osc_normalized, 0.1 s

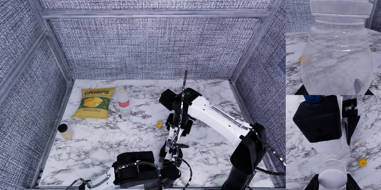R 242 -93 165, -2 -2 -100, 43 90 -3, 38. L 229 -85 51, 96 -26 -7, -26 -97 -2, 60. Camera -129 61 878, 64 0 -77, 0 -100 -1

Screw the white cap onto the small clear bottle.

[-0.001, 0.000, -0.003, 0.000, 0.000, 0.000, 0.25, -0.002, -0.004, -0.001, 0.000, 0.000, 0.000, -0.06]
